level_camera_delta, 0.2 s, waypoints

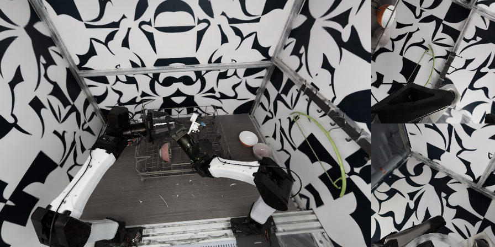R -73 457 448, -61 -48 63, -6 82 56, 58. L -91 481 447, 88 20 43, -1 -90 44, 86. Camera 862, -1 73 69, 100 1 0

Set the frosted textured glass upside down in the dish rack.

R506508508498504499485 L496498504500497500501
